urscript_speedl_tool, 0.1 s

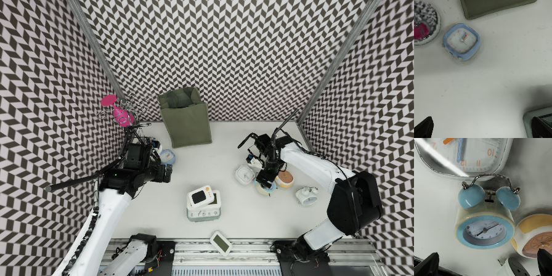R 278 692 314, 13 99 -5, 63 -5 78, 92. L -203 585 306, 8 83 55, 99 0 -14, 93. Camera 794, -1 78 63, 100 1 0

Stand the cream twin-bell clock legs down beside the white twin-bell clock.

speedl(in_tool([-0.008, -0.004, 0.093, 0.03, -0.02, -0.01]), a=5) # right
rq_move(0) # right
speedl(in_tool([0.000, 0.000, 0.000, 0.00, 0.00, 0.00]), a=5) # left
rq_move(0) # left
